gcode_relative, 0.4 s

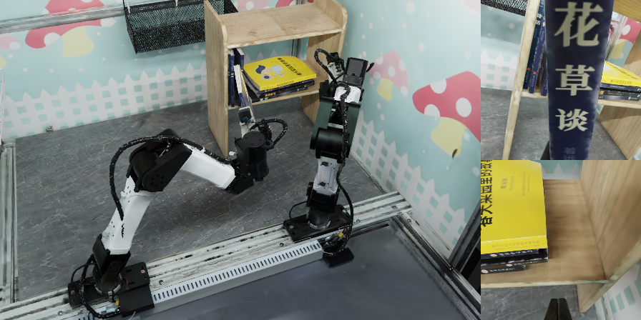R 338 -480 243, 90 -7 -44, -7 -100 2, 0. L 233 -178 247, 96 -28 7, -29 -92 26, 9. Camera -726 236 1018, 70 -28 -66, -36 -93 1

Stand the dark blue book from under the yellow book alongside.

T1 G91 G1 X-0.2 Y0.4 Z-0.6 A-0.1 B0.1 C-0.3 S0.0
T2 G91 G1 X19.3 Y-22.9 Z8.6 A7.1 B-8.1 C5.4 S0.0
